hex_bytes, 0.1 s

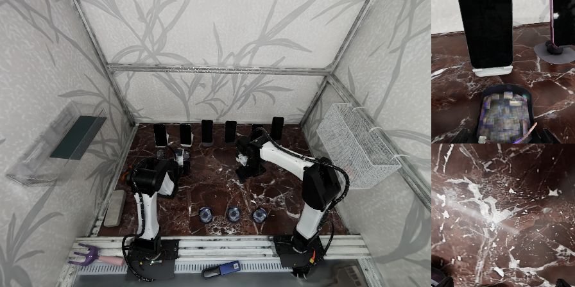R 180 766 406, 0 100 -4, 89 2 46, 84. L -159 821 554, 16 30 94, 99 1 -17, 63. Camera 854, 2 78 63, 100 -3 0

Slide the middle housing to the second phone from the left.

7B28058057F08187121D181A7F98628057F67FE61A
